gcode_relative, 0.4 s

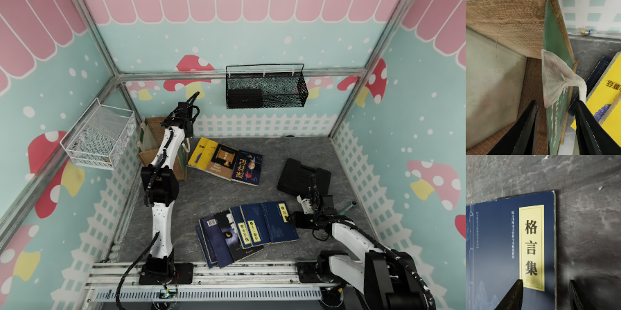R 207 -224 25, 37 48 -79, 12 -87 -47, 45. L 587 308 211, 59 36 -72, 28 -93 -23, 36. Camera -129 47 890, 64 0 -77, -1 -100 0

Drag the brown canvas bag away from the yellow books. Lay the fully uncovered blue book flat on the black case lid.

T1 G91 G1 X-1.3 Y12.5 Z-0.1 A4.5 B2.3 C1.4 S44.0
T2 G91 G1 X-0.3 Y0.7 Z0.6 A0.3 B-0.2 C-0.1 S0.0
